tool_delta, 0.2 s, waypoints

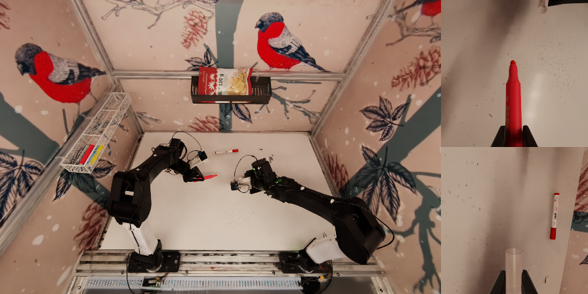R 123 758 429, -39 73 56, -15 -66 74, 14. L -85 749 427, 70 72 -4, 30 -35 -89, 14. Camera 874, 1 77 64, 100 -1 0

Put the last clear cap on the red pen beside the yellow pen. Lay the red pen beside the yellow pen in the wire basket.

R524531499484501502486 L523513502494504504486
